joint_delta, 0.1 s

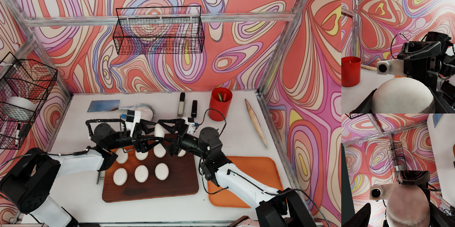R joints 29 76 36 42 -36 104, 292 -27 273, 42 91 4, -19 13 -97, 82. L joints -31 96 43 68 51 -22, 293 -20 260, 15 -98 15, -97 -11 20, 68. Camera -100 -99 854, 63 5 -78, 4 -100 -4

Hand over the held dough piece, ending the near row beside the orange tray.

R443405508288438384501 L496418513274486630459
